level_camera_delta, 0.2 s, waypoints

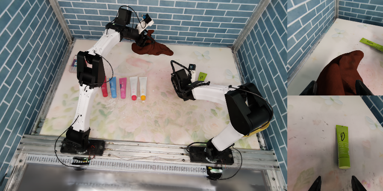R 279 749 517, 47 60 64, 88 -28 -38, 43. L 52 625 737, 87 44 24, 28 -2 -96, 54. Camera 830, 2 86 51, 100 -2 0

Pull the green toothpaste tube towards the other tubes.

R530518499491502481499 L500500500500500500478
